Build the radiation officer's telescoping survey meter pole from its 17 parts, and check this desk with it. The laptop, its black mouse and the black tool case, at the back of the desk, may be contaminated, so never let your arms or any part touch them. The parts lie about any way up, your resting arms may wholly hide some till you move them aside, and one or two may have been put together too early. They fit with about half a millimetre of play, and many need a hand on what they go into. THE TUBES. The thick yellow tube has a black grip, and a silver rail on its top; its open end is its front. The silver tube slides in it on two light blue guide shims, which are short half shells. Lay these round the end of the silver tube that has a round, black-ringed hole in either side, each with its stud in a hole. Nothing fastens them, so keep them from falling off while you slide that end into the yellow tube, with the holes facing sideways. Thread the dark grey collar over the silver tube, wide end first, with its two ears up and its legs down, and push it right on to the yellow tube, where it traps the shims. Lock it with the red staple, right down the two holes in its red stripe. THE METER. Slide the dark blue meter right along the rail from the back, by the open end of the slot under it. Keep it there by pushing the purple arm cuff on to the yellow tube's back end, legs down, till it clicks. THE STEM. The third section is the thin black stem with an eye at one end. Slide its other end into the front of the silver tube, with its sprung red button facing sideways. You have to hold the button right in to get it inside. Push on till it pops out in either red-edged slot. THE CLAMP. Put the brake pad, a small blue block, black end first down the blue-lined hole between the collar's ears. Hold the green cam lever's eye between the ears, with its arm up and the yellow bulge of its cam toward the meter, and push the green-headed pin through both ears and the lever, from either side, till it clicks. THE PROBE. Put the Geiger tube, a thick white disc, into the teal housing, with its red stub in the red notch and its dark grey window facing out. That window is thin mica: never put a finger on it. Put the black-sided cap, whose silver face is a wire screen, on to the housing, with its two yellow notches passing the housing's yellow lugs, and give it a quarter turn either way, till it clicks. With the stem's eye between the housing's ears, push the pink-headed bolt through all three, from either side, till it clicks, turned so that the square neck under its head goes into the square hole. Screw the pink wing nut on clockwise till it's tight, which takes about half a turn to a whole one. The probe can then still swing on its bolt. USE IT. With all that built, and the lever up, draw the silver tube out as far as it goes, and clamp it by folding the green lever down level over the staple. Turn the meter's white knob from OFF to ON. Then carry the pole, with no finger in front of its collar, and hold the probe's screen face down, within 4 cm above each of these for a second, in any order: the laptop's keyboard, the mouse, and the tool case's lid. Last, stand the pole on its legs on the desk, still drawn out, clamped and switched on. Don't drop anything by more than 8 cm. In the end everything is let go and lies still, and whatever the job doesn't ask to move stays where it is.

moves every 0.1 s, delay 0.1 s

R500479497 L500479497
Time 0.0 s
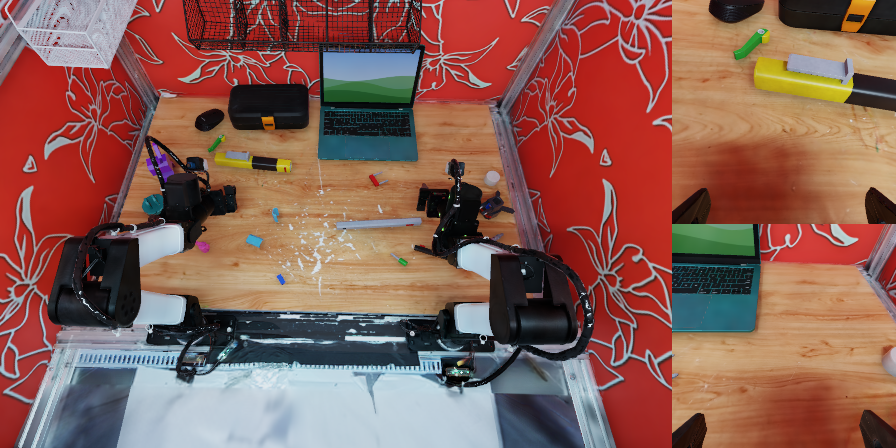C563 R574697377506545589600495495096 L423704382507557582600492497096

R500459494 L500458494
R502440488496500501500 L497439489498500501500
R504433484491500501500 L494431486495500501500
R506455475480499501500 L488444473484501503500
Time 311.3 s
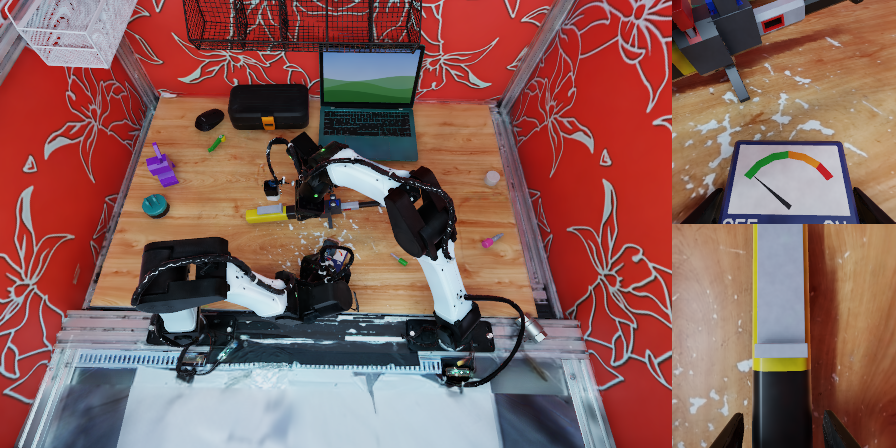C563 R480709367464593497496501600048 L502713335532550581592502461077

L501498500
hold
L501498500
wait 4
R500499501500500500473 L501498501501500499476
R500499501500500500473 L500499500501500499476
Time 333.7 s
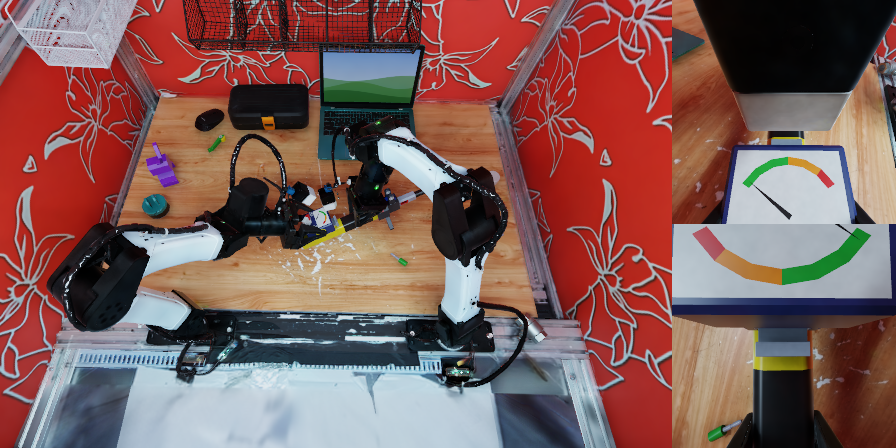C563 R516695353479593470470524593033 L497689346591538517526480406060

R502502500 L499502499
R501502499
R501502499
hold
R502501500
L500500499500499499500
L500500499501499498500
L501500500501498496500
L502500500502497495500
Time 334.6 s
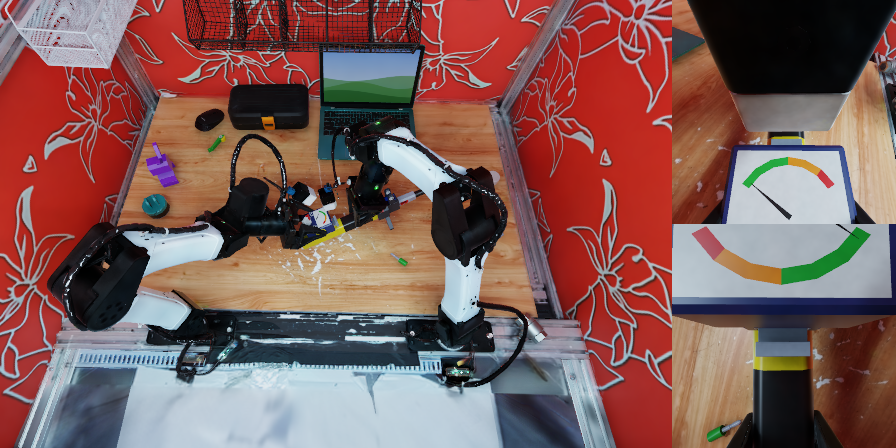C563 R516696353479593470470524593033 L497689346591539518527481405060

L503498501502497494500
L503497501501497494500
L504495502500498495500
R499499498 L505494502500499497500
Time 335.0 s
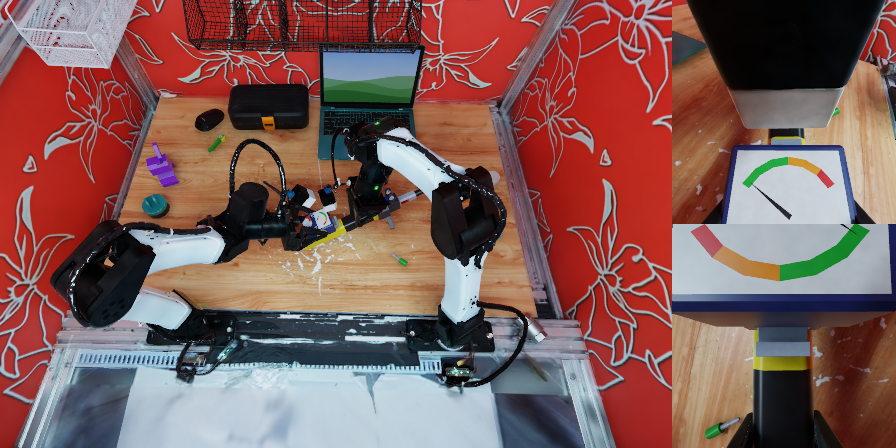C563 R516696353480593470470523592033 L498690346591536520527482405060

R498499498 L505494503499500498500
R498498498 L506493503
R498498498 L507493504
R498498498 L507492504500500497500
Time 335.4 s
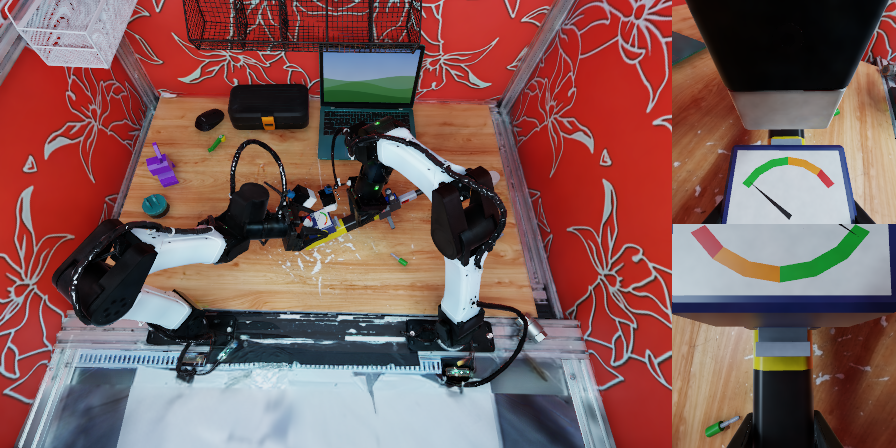C563 R517696353481594470470523592033 L498691346591536519527482405060

R497498498 L507492504500500496500
R497499498 L506491503501499495500
R497498498 L506491503501499495500
R497498498 L505491503500499496500
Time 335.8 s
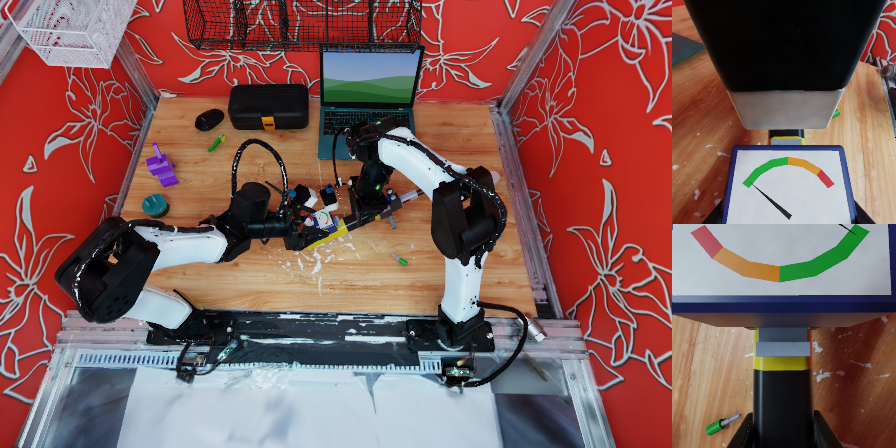C563 R517696353481594470470524593033 L499691347592536519527482405060

R496499498 L505491503500499496500
R496499498 L504491503500499496500
R496499499 L504492503501499496500
R496499499 L503492503501499497500
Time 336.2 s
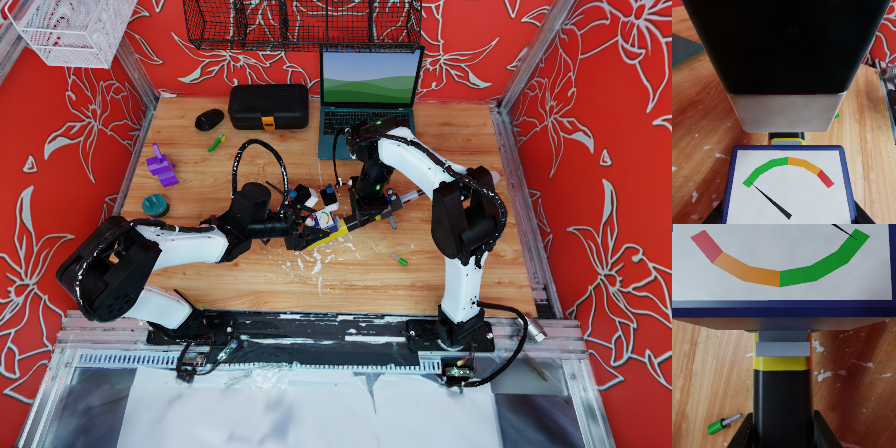C563 R518696353481593470471524592033 L499690347592535519527481406060

R496499499 L502492502502499497500
R496499500 L502493502
R497499500 L501494502
R498500501 L500496502
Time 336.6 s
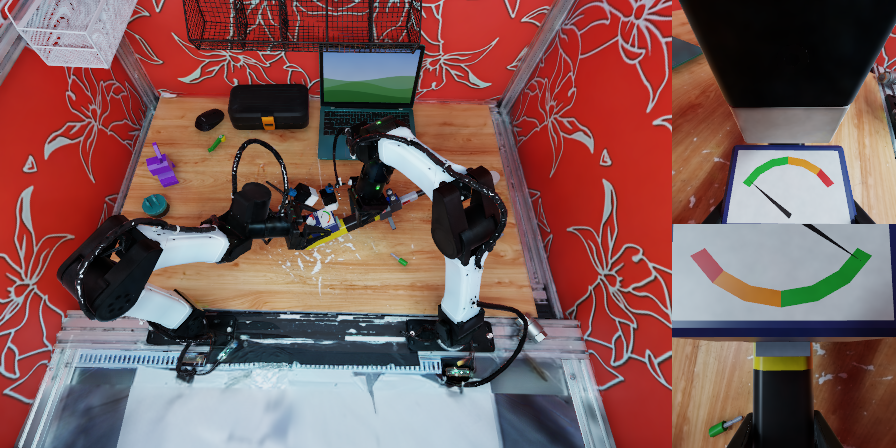C563 R517696353480593469471525592033 L500690347592533519527480406060

R498500501 L500496502
L500496502
L500496502
L500496502
L500496502
L501496501
L501496501
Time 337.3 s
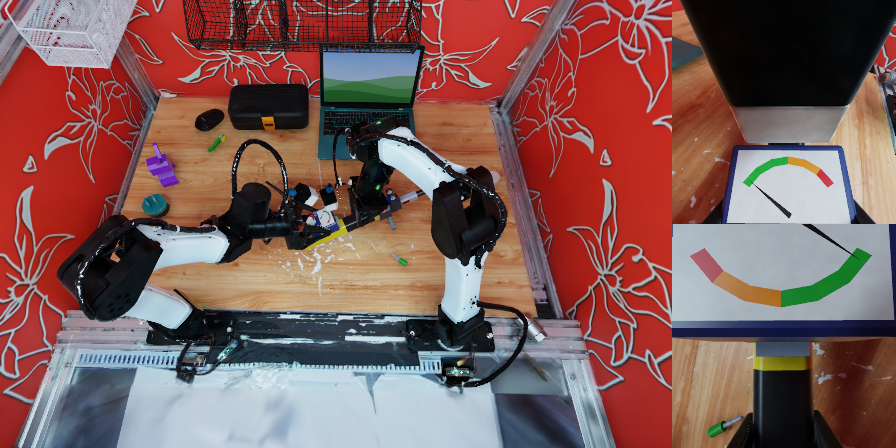C563 R517696353480593469471524592033 L500690347592533520527480406060

L501496501
L501496501
L501498500500500500504
L501499500
L501499500500500500531
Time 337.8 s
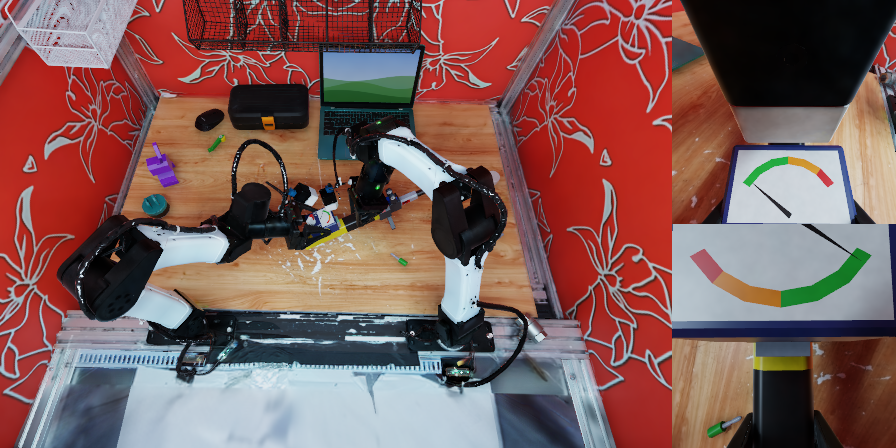C563 R517696353480593469471524592033 L500690347592533520527480406060

L501499500500500500531
L499506498497500502519
R505499503 L496519495492500506500
R507500504502501498490 L494526494490500508500
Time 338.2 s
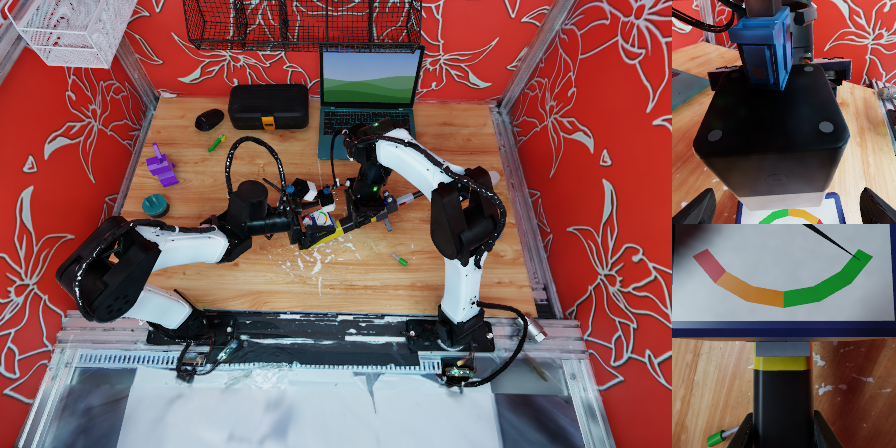C563 R515696352478592468469524592033 L502682349594524522526488404090

R507500504502501498490 L494526494489500508500
R506500503 L485522491489500508500
R505499503 L477517490490500507500
R505499502 L470510486492501506500
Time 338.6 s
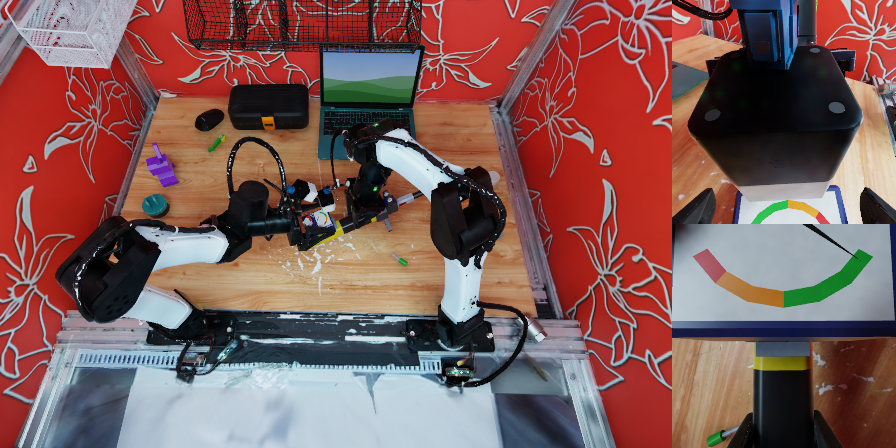C563 R515696352478592468469524592033 L501684348594527522527485405090

R504499502 L466507485493501505500
R512495501501504501490 L465504482492502506478
R519492501500508503490 L464500480491503506478
R524489500500511505490 L463496479491504506488
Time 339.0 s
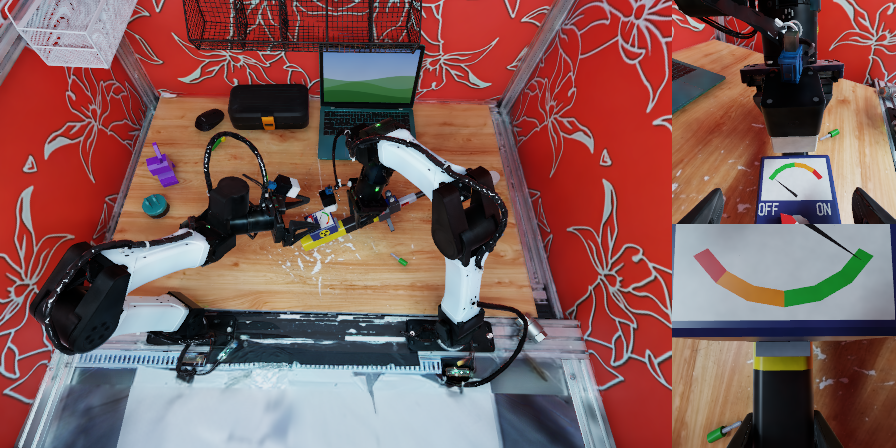C563 R518697352479593469471524593033 L491678348593526526530487405074

R517489501500508505490 L473501480490505506500
R513489498500508507490 L472502485489502506500
R512491496499509509490 L467503489489499505500
R516491492498510510490 L459500492489496505500
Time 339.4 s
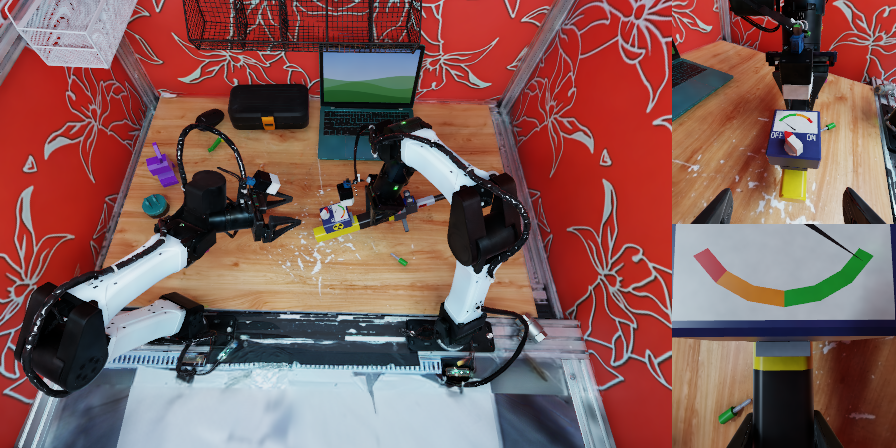C563 R526694353474593473481523596033 L481672347592528527532487406069

R511491496499508508490 L470501490490498504500
R507490496500508510490 L472508493490496504500
R504491493499508512490 L470516498489492504500
R504491490497509512490 L466518503490489503500
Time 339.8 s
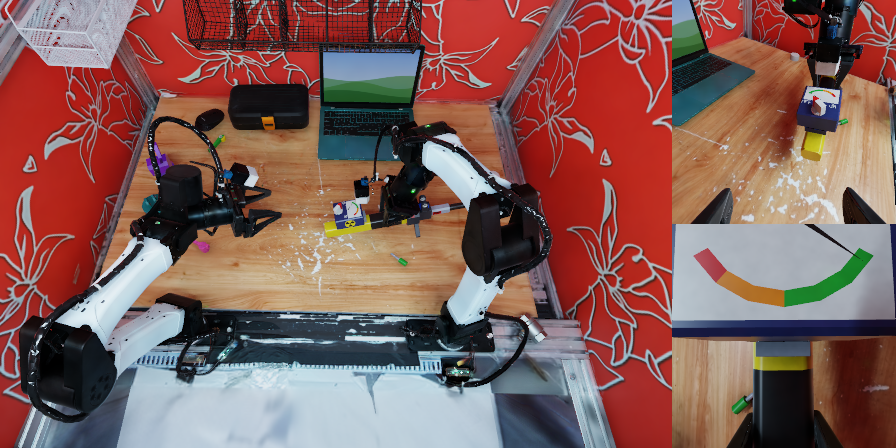C563 R533693351467591476491522597033 L470670350588532535541487410069

R496489488495508514490 L465518506491487503500
R484488486493505516490 L464519508491486503500
R478489484492503517490 L468520507491486503500
R476488483490503518490 L466521508491485503500
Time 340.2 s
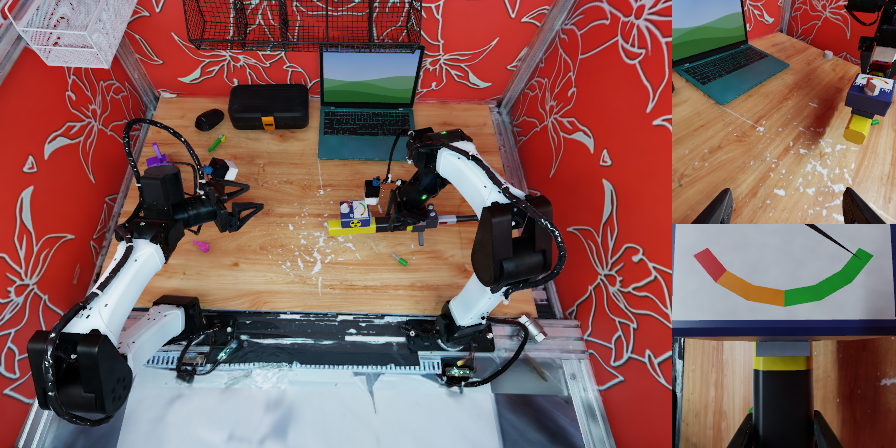C563 R535691347458587476497525597033 L458671356580534549556487418069

R475486482489504519490 L465522509491483503500
R477485483490504518490 L466523509491484503500
R481486487492503514490 L465525510491483503500
R485488492494502511490 L463526511491482502500
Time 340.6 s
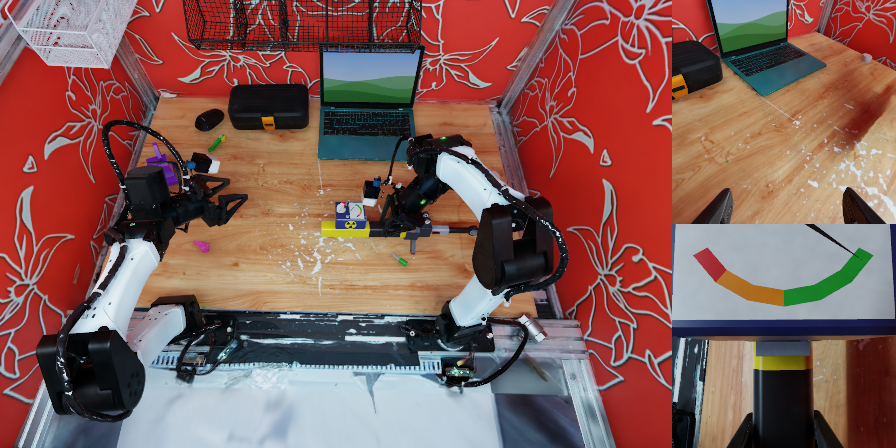C563 R531690342447580471496532595033 L447672362569537562569488429069

R488490495496501508490 L465526511491483502500
R490492495496501507490 L464525512491482502500
R490492495496500507490 L463524513492481501500
R490492495496500507490 L465523512492482501500
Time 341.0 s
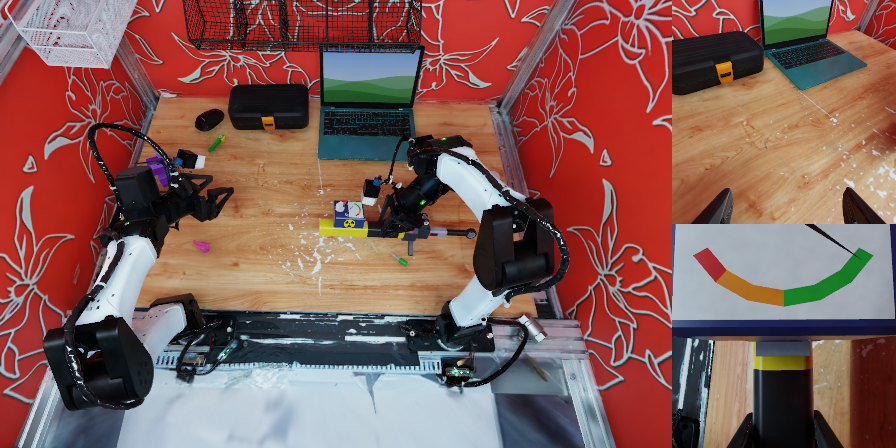C563 R529689342445578471496533594033 L436676368556540572581490443069

R492493496497500506490 L463523513492481501500
R494495497498500504490 L461523514492480501500
R496497499 L463522513493481500500
R498499500 L461520514494480501500
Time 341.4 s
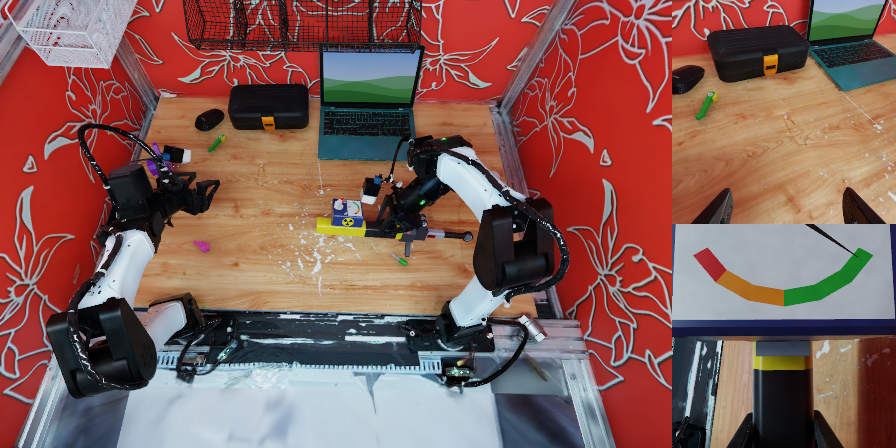C563 R528688341441575470496535594033 L425679374541544580591491459069

L459519515495479501500
L462518514495480501500
L459517515495479501500
L457514516496478501500
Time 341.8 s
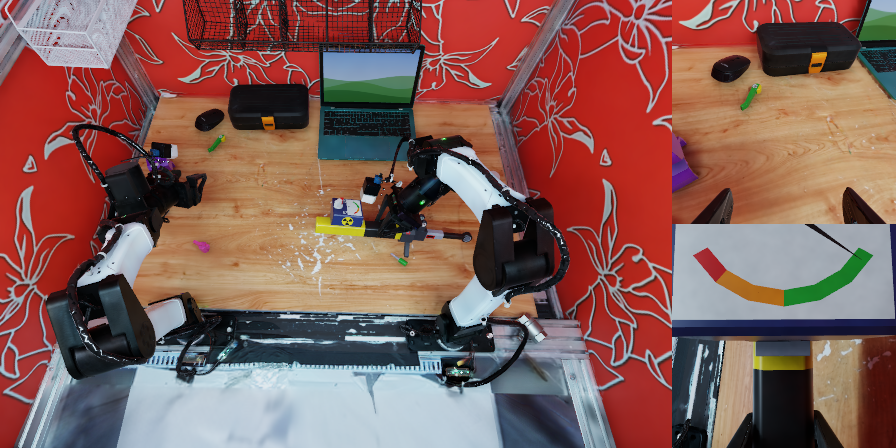C563 R527687341440574469495535594033 L414683380524546585597493476069

L459512515497480501500
L457509516498479502500
L455508518498478502500
L458507516498479502500
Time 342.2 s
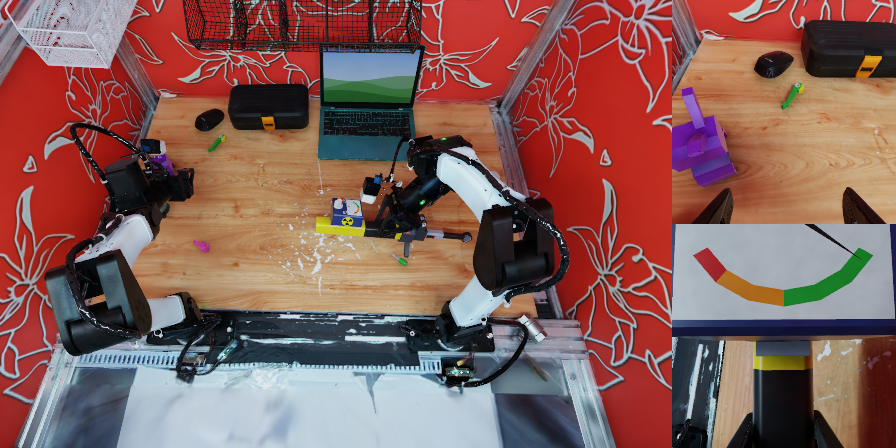C563 R527687341440574469495535594033 L402686386507548587600496495069

L458508515498479502500
L461508512498480501500
L463510511498482501500
L467510508497484501500
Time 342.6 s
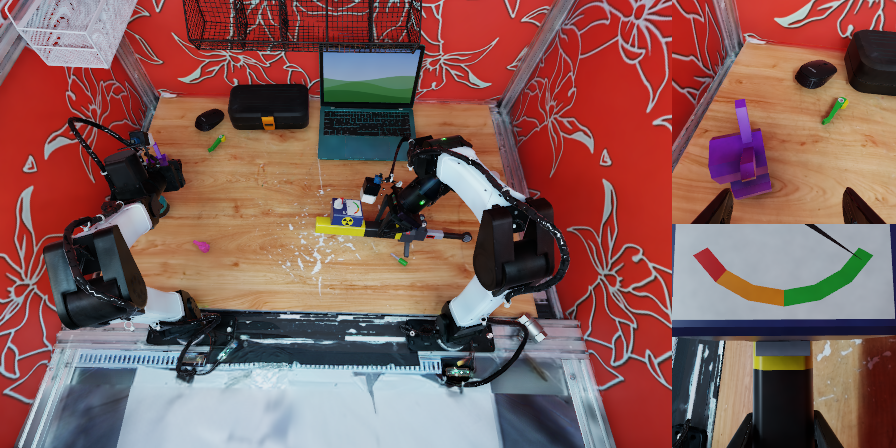C563 R527687341440574469495535594033 L392688392490548587599499512069

L476508503497488500500
L482510503497489500500
L485512503497490499500
L487515504497491499500
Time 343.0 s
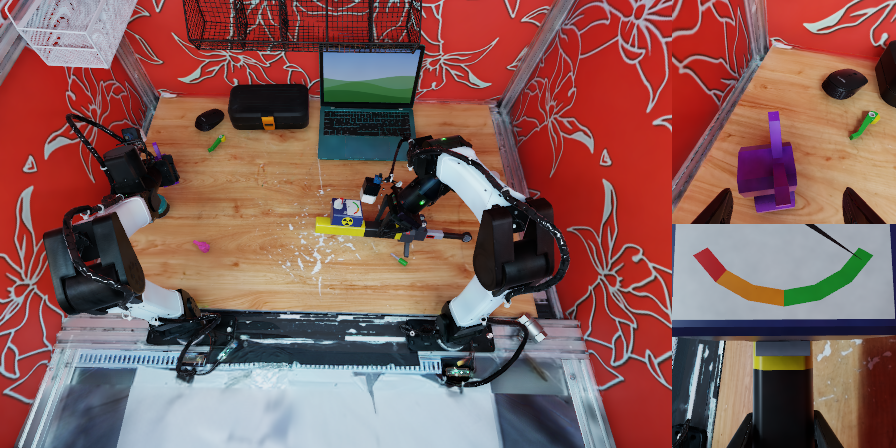C563 R527687341440574469495535594033 L385688395480547586597501522069

L489516504497492499500
L491513504497492499500
L493512505497493499500
L493512505497493499500
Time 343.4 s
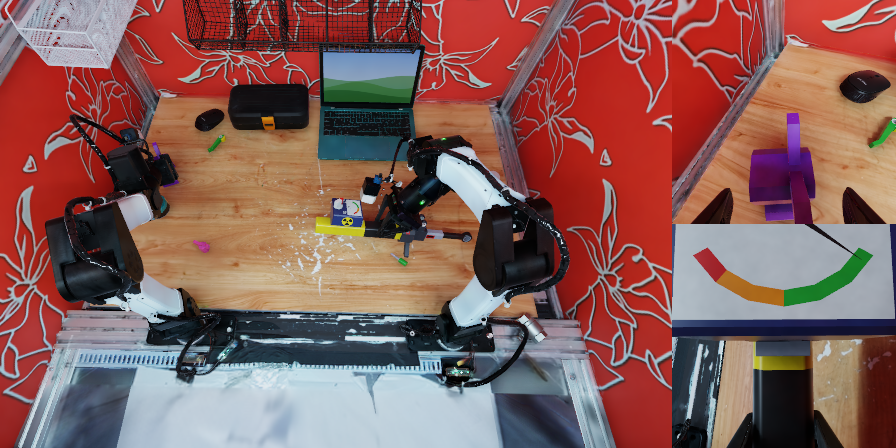C563 R527687341440574469495535594033 L382691397474547584596501529069

L494512503497494499500
L496512500496495499500
L497510498496497499500
L498509498497498499500
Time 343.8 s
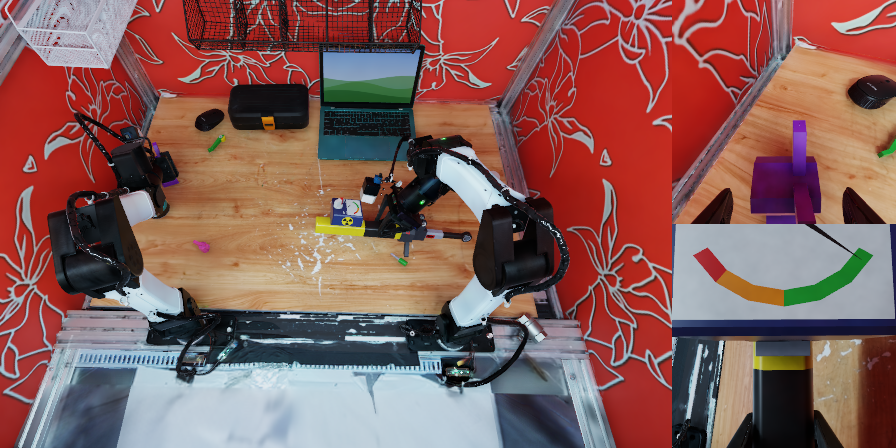C563 R527687341440574469495535594033 L381691398470547583594502533069

L498510498497498498500
L499510498496498498500
L499510498496499498500
L500508498497499499500
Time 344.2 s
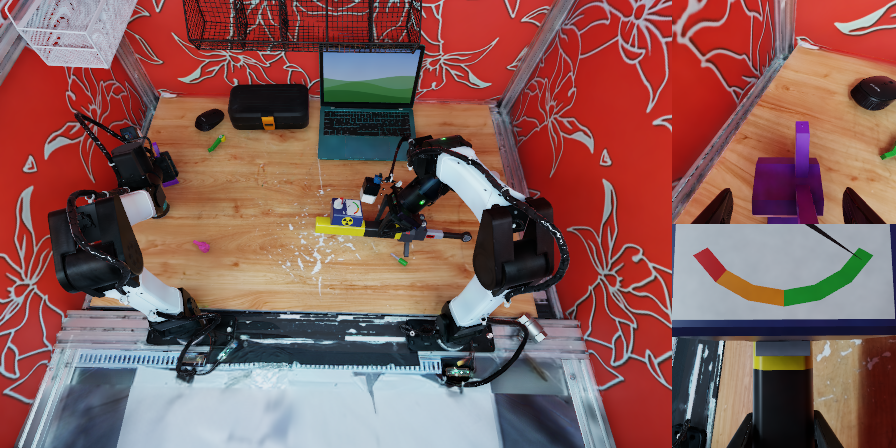C563 R527687341440574469495535594033 L380692398469547583594502534069

L501507497497500499500
L501507497
L501505498
L501503499
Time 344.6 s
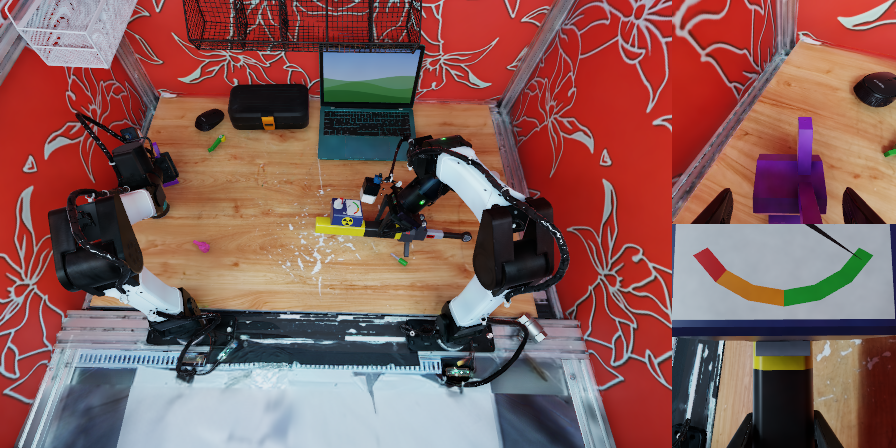C563 R527687341440574469495535594033 L380693398469549582594502535069

L501502499
hold
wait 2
L499508505
L498514508
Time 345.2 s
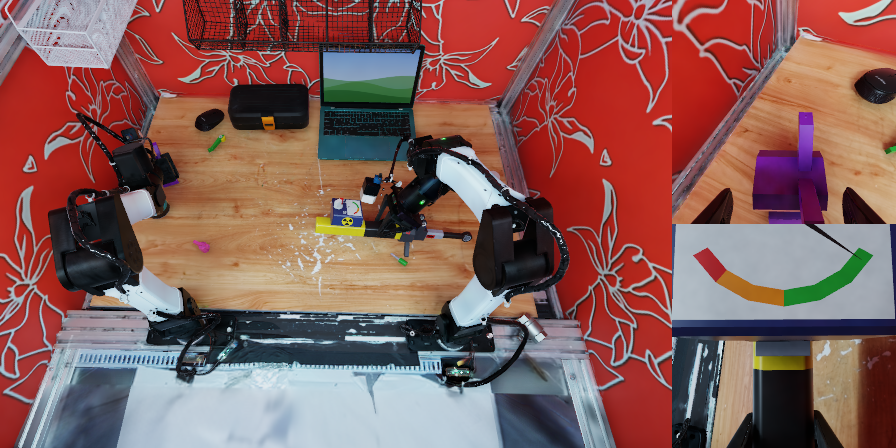C563 R527687341440574469495535594033 L380694398469550581594502535069

L497517511501501500500
L497508511503502500500
L497499513505502501500
L496494514506501502500
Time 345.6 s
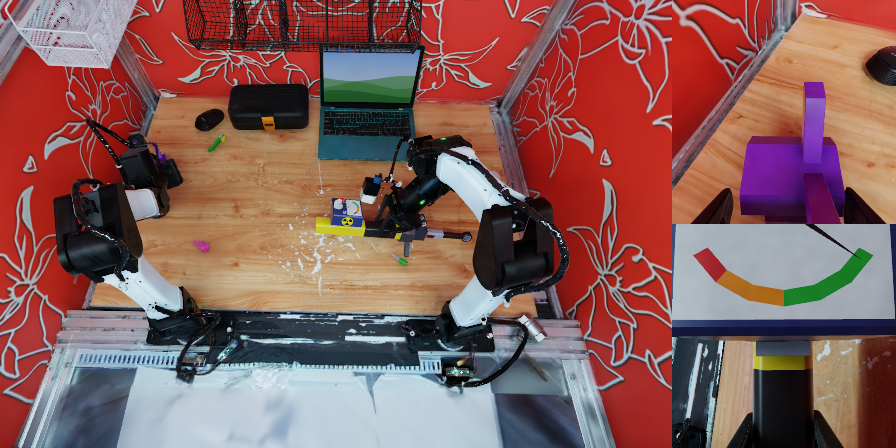C563 R527687341440574469495535594033 L380702399470554579594502535069

L497495514505502502500
L497495511505501501500
L497496510504501501500
L497496510504501501500
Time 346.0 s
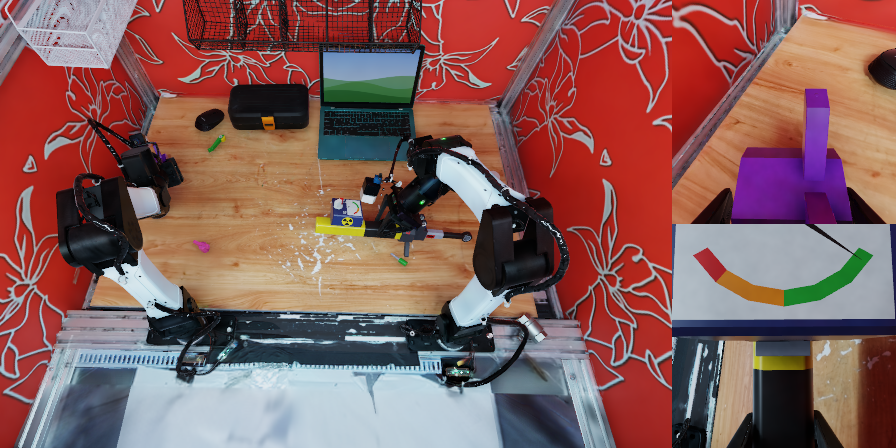C563 R527687341440574469495535594033 L379704401469553579594502535069

L496497511504501501500
L497496510504501501500
L497494508504501501500
L498492506504501501500
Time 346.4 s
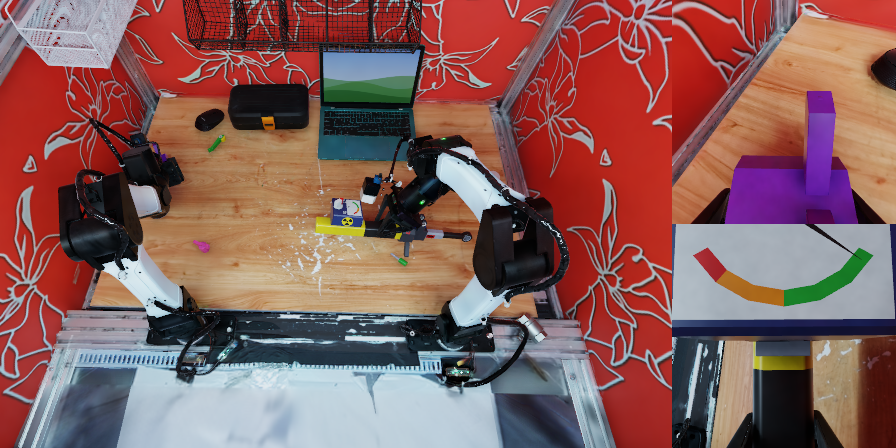C563 R527687341440574469495535594033 L379705402469553579594502535069

L498492505504501501500
L499492505504501501500
L499493505504501501500
L499494505503502501500
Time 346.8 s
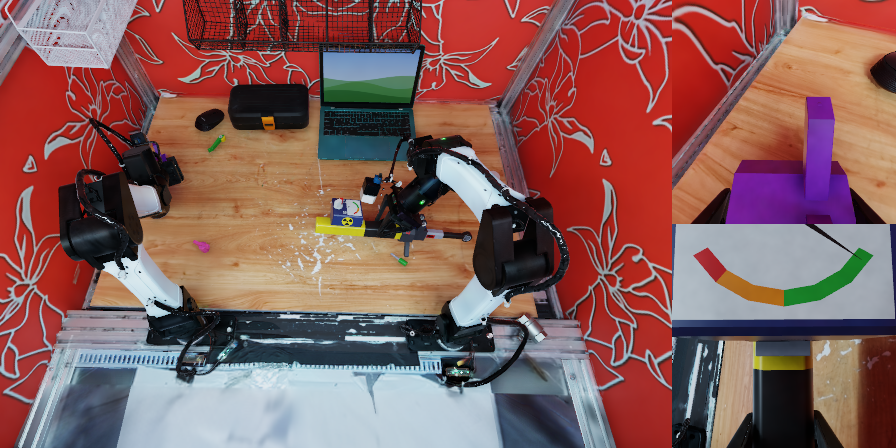C563 R527687341440574469495535594033 L379704403469551580594502535069

L500496503
L501498502
hold
hold
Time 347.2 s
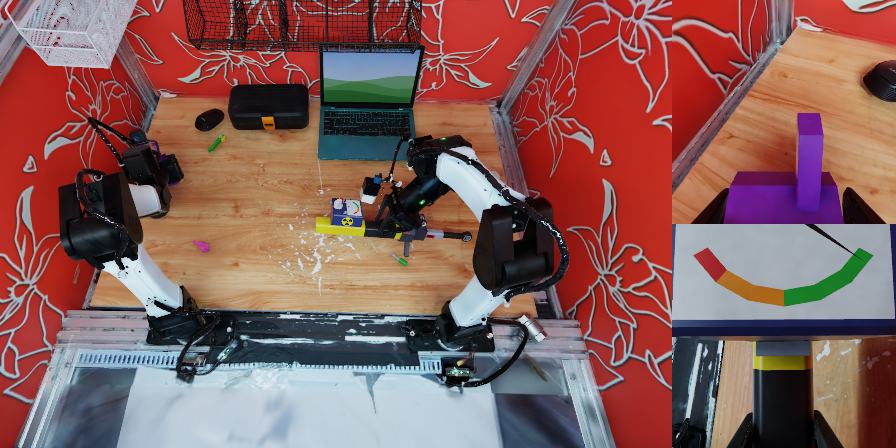C563 R527687341440574469495535594033 L379703404470549582594501534069

hold
L499501499499500500477
L499501499499499500476
L499501499499499500488
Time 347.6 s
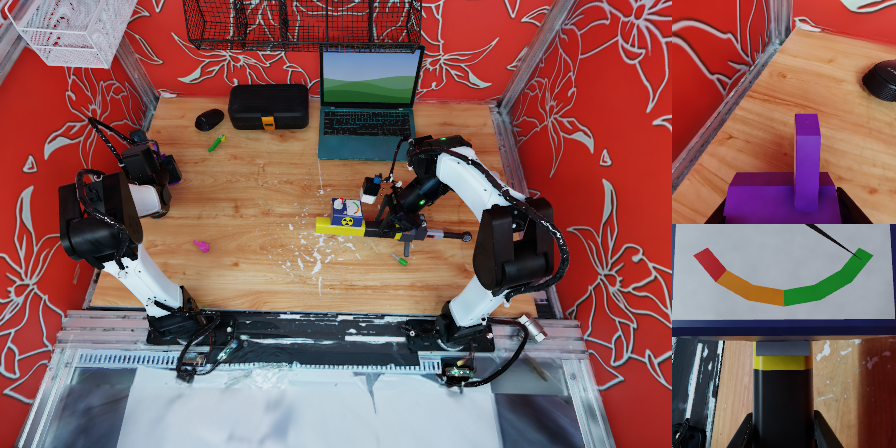C563 R527687341440574469495535594033 L379703404471549582594501533054

L499501499499499500494
L499501499499499500494
L499501499499499500494
L499501499500500500504
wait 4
L501486499499501501500
L502471499498502502500
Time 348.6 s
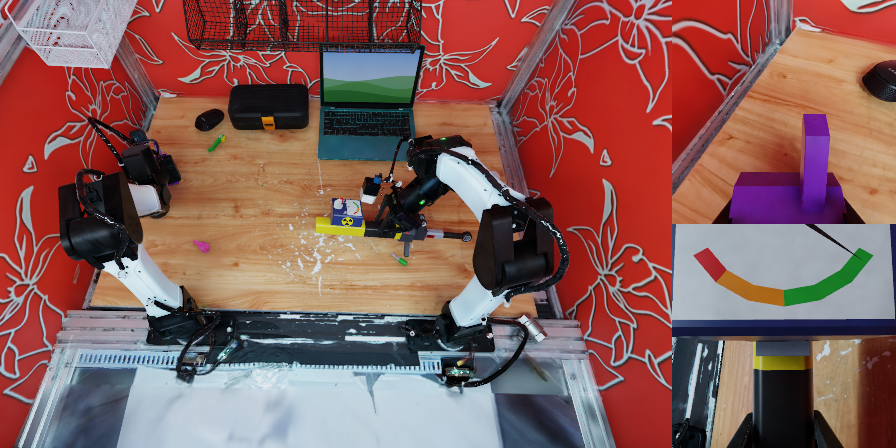C563 R527687341440574469495535594033 L379703404471549582594501533051

L508467499494507506500
L513464500492513510500
L517467502492517514500
L520472503491520515500
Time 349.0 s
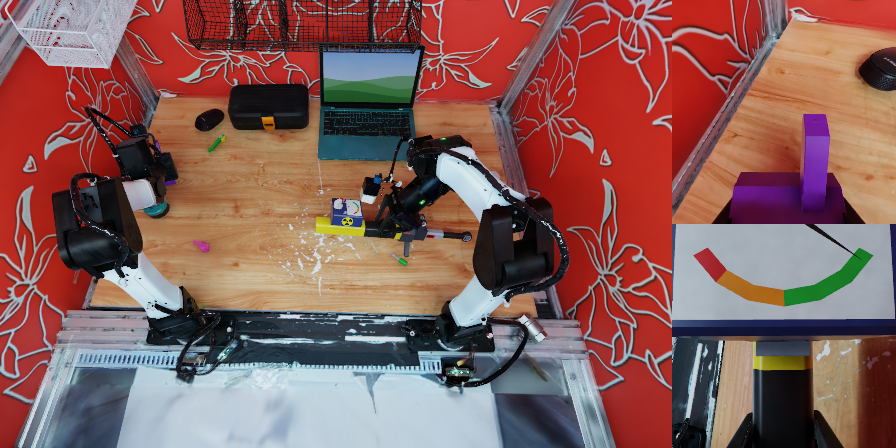C563 R527687341440574469495535594033 L380699403473556578596509527051

L524477503491521515500
L526477504491522515500
L526475505491523516500
L524473505492523516500
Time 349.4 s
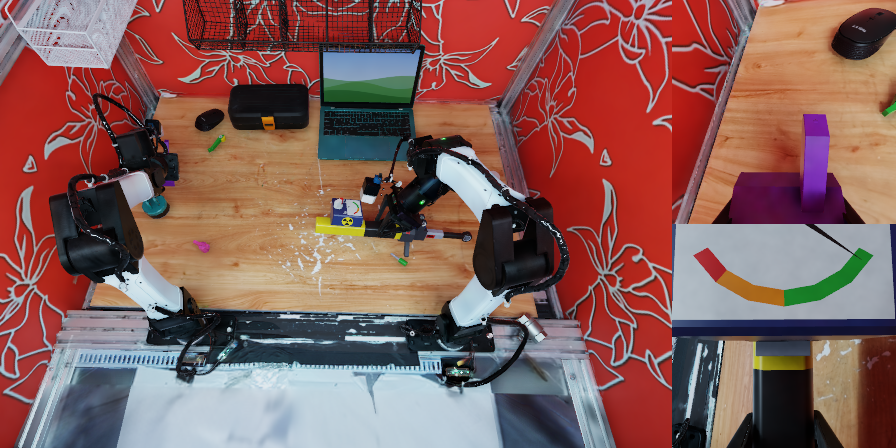C563 R527687341440574469495535594033 L385698402479564574597524506051

L524473504493523516500
L524474503492523515500
L525476502492522515500
L524477503492522515500
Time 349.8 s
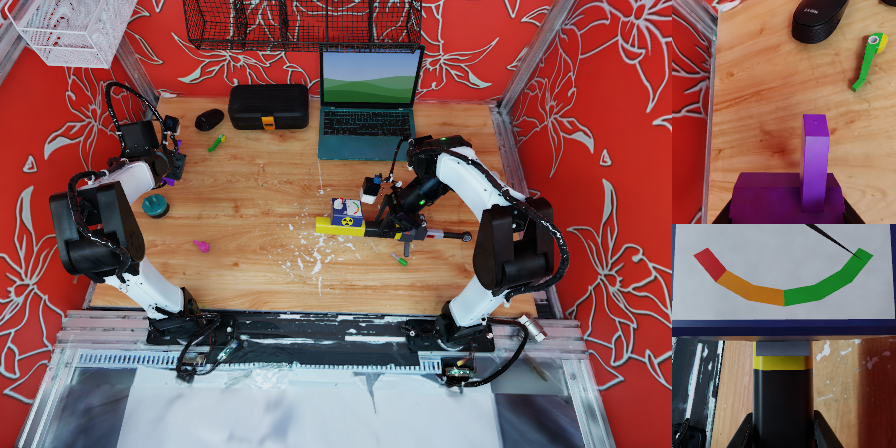C563 R527687341440574469495535594033 L391697402485571569591537482051

L524480502491522515500
L522483501490522515500
L521486500490521516500
L520491500489521516500
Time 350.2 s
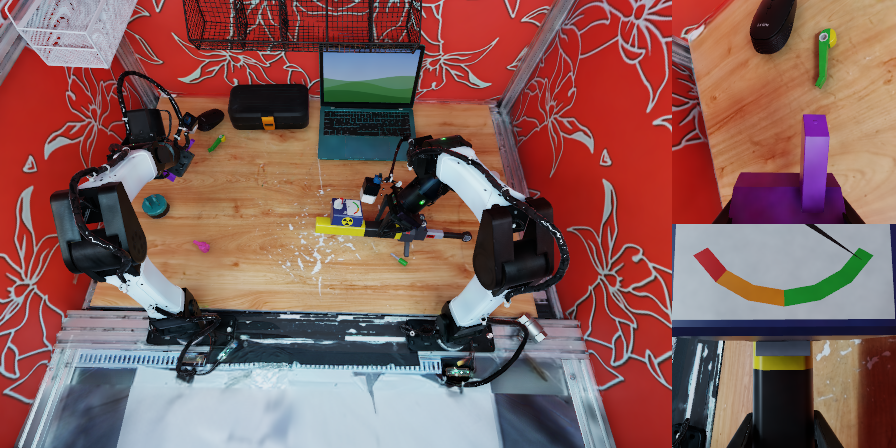C563 R527687341440574469495535594033 L398693403490576564579545459051

L520497498487520516500
L519499498486520516500
L518499497486520516500
L518498497487520516500
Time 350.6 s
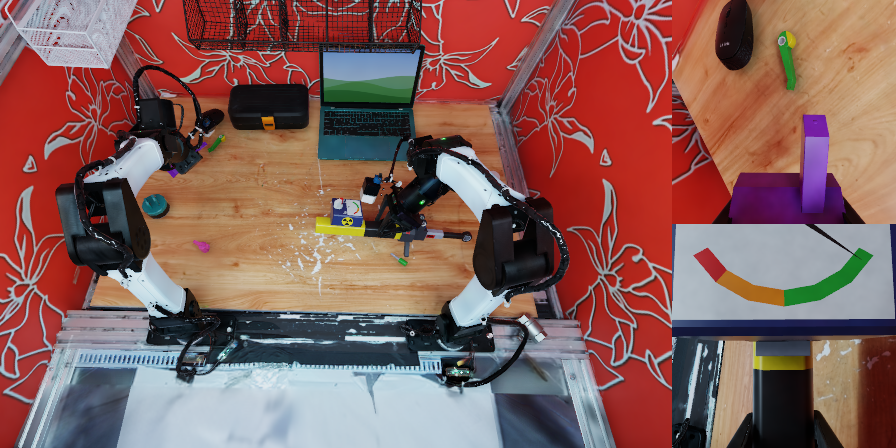C563 R527687341440574469495535594033 L404693403491582556561549438051

L518498497487519516500
L518499497487519516500
L518500496486519516500
L517500495486519516500
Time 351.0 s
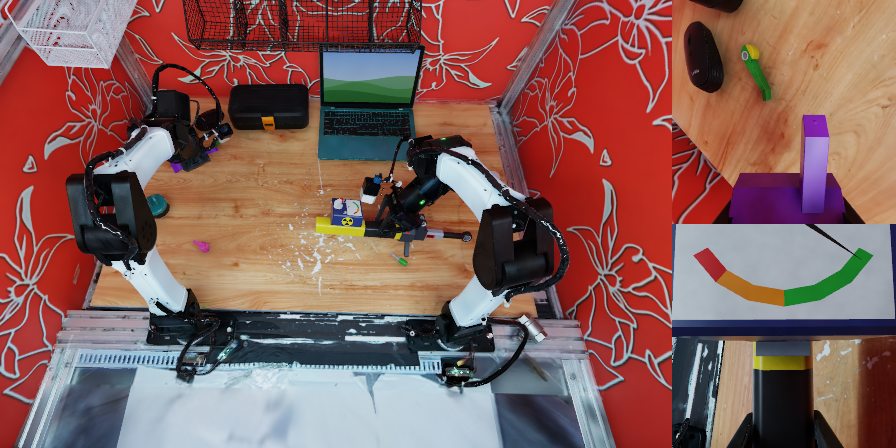C563 R527687341440574469495535594033 L409694403488587547539548421051

L516501494486519516500
L515501494486519516500
L515502494485519516500
L515503494485519517500
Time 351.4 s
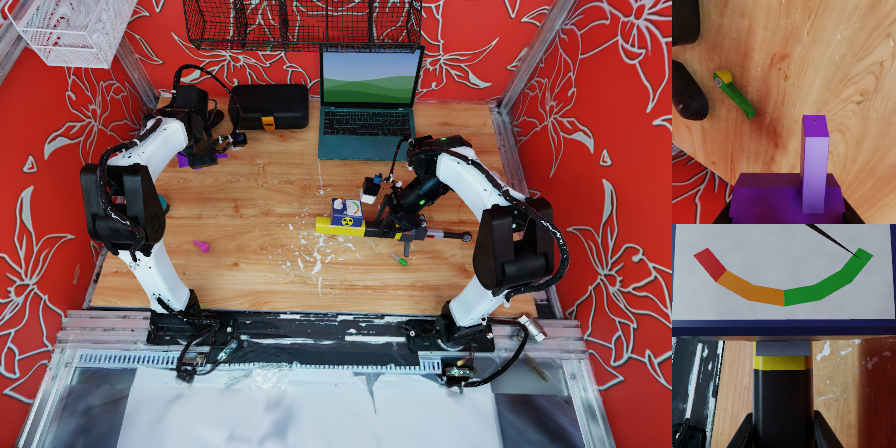C563 R527687341440574469495535594033 L415696403484591539516541410051

L515504493485520517500
L515504491485520517500
L514505491484519517500
L513504491485519517500
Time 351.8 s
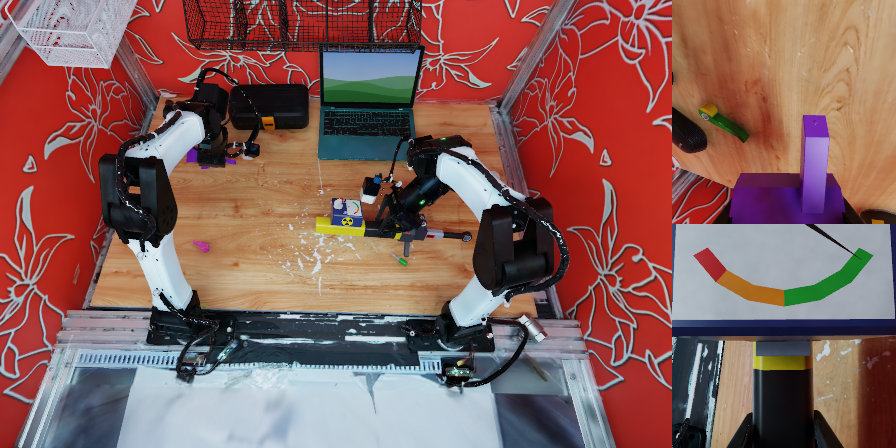C563 R527687341440574469495535594033 L420698403478593531492530405051

L513505491485519518500
L513505490484519518500
L512507490484519518500
L510508490484518518500
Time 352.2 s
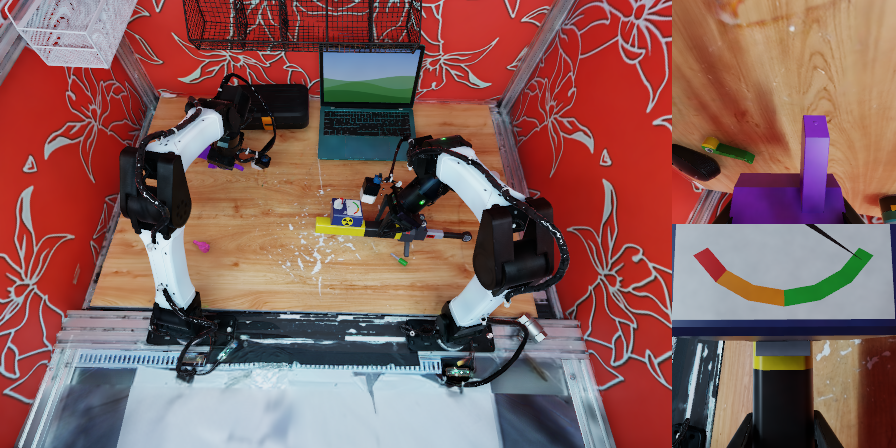C563 R527687341440574469495535594033 L426701403470592525470516406051

L505505489487513515500
L500504489491509511500
L496503490494505508500
L495504491495503507500
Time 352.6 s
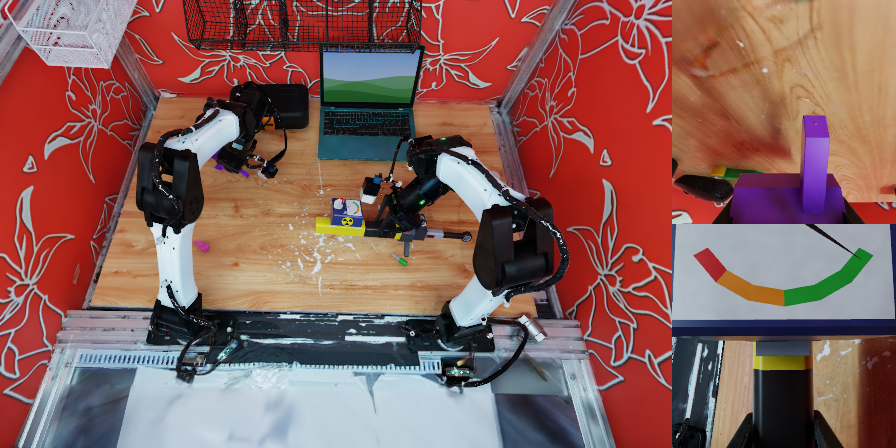C563 R527687341440574469495535594033 L430705403464591522457504410051

L496507490496502506500
L497510490496501506500
L497512490496501505500
L498511491496501505500
